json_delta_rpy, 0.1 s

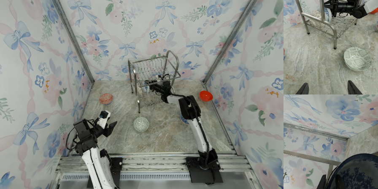R 591 40 154, 53 84 8, 23 -6 -97, 14. L 203 265 211, 76 -50 -41, -55 -83 0, 55. Camera -125 87 877, 63 -1 -78, -1 -100 1

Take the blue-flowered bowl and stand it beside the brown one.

{"right": {"position": {"x": 0.0, "y": 0.2, "z": 4.4}, "rotation": {"roll": 0.1, "pitch": 0.0, "yaw": 0.1}, "grip": 0.00}}
